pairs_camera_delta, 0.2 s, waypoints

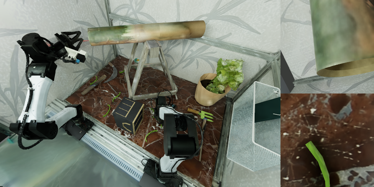R 160 186 833, 24 40 89, 70 56 -44, 29. L -299 -278 601, 63 -69 36, -19 32 93, 40. Camera 782, 0 -62 -78

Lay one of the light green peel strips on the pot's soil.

R: position x=+0 y=+0 z=+0 rotation rx=-0.8 ry=-0.3 rz=-0.3 grip=-28 | L: position x=+1 y=+0 z=-1 rotation rx=-0.2 ry=+0.3 rz=+0.8
